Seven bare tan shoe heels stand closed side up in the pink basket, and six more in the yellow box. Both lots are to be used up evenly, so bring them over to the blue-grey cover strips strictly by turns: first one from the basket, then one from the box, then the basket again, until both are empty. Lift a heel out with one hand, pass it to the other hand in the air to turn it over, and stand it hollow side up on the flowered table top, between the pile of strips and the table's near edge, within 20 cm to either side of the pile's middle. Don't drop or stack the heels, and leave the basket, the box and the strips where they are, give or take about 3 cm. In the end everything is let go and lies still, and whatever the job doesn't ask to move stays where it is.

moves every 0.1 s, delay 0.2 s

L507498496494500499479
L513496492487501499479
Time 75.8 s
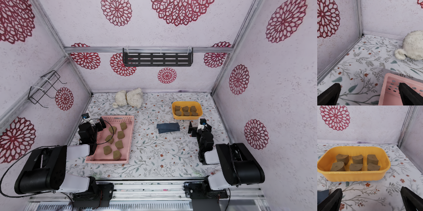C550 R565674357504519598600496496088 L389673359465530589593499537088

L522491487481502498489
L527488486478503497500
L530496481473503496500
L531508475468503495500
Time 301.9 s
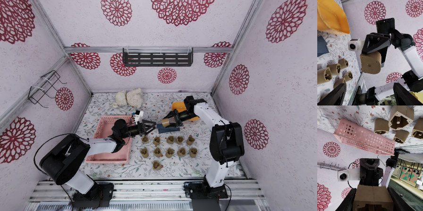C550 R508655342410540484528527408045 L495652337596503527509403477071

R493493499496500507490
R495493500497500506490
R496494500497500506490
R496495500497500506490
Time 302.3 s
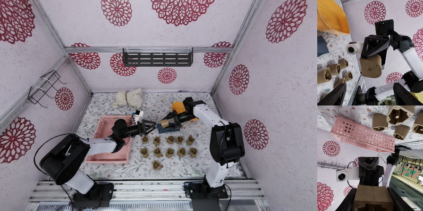C550 R507655341409538484527525407045 L495652337596503527509403477071

R496495500497500506490
R497496500498500504490
R498498500498500503490
hold
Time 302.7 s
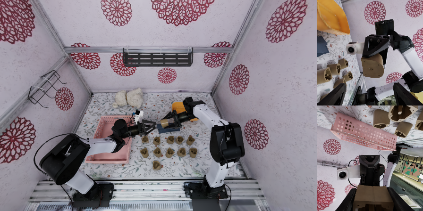C550 R506654341408535484526525407045 L495652337596503527509403477071

hold
R500502500
R500503500
R500503500
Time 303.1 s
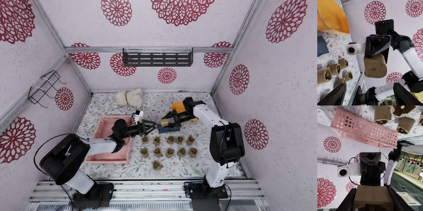C550 R506653341407533483526525407045 L495652337596503527509403477071

R500503500
R500502501
R500502501
R500502501
R500502501
R500502501
R500502501
R500502501
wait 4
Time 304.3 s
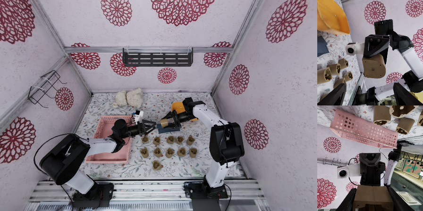C550 R506654341407533483526524406045 L495652337596503527509403477071

L512499505500499501500
L521498509499498501500
L523498510
L524497510
L521498509
L518498508
L517499507500500501500
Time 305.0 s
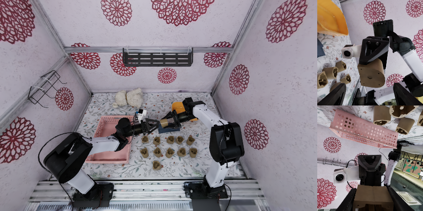C550 R506654341407533483526524406045 L501650339596503527509403477071

L516501506
L516503506
L516502505
L515501505
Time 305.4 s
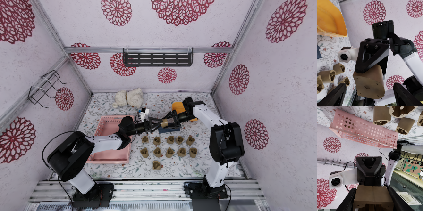C550 R506654341407533483526524406045 L504650340596503527509403477071

L514500506
L512500505
L510500504
L509500503501500500500
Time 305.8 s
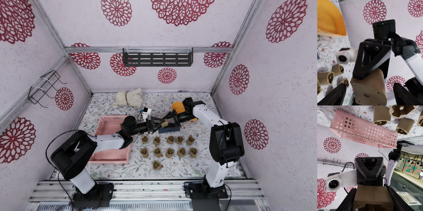C550 R506654341407533483526524406045 L507650340596503527509403477071

L508500502501500500460
L508500503501500500460
L507498503501500500477
L507498502501500499486
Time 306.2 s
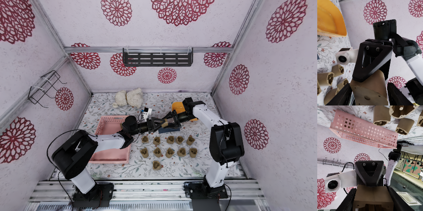C550 R506654341407533483526524406045 L507650340596503527510403478045

L507498502501500500486
L507498502501500500486
L506498502
L505498501
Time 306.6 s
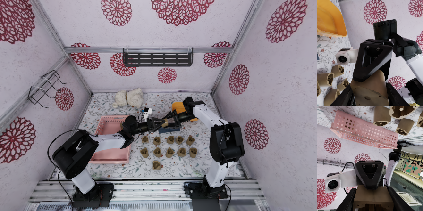C550 R506654342407533484525524406045 L508650341596503527510403477045

L505499501
R499500498 L505499501
R499500498 L505499501
R498500498 L504499500
R498500498 L504499500
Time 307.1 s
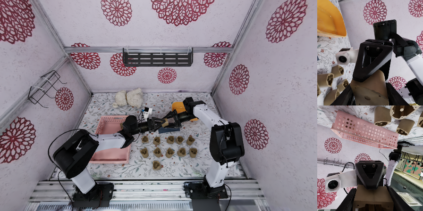C550 R506654342407533484525524406045 L508650341596503527510403477045

R498500498 L504499500
R498500498500499500528 L504499500
R498500498500499500528 L504499500
R498500498500499500520 L503499500
L499501502
L498502502
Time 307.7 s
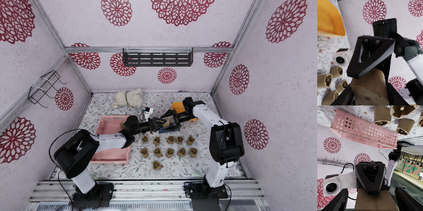C550 R505654341407533483526524407071 L510650340596503527509403477045

L498501501
R512502503499502495500
R520503506498503491500
R520504505498502491500
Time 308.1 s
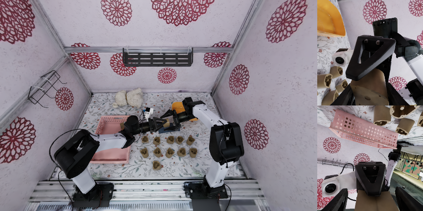C550 R506654342408535483526524407071 L510650341596503527510403477045

R521500504501503489500
R520496500503503488500
R518494500504503488500
R517491500504503490500
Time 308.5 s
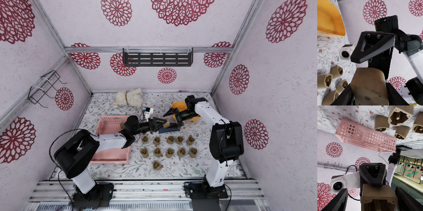C550 R511654344411542485526523406071 L510650341596503527510403477045

R515490499504503492500
R514489498504502493500
R514489498504502494500
R511490498504502495500
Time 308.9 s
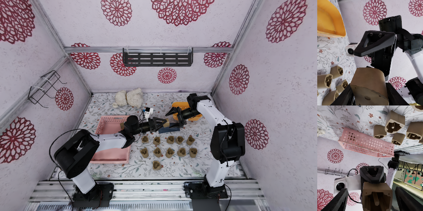C550 R514653345414550488526523406071 L510650341596503527510403477045

R509492496503501495500
R507493494503501495500
R506493495503501496500
R505492495503501497500
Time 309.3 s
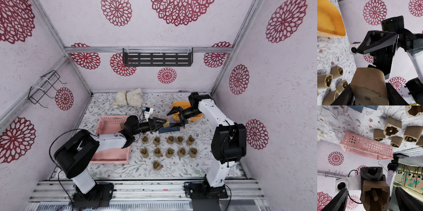C550 R516653345416553489526523406071 L510650341596503527510403477045

R504492496503501498500
R504493496
R504493496
R503494496
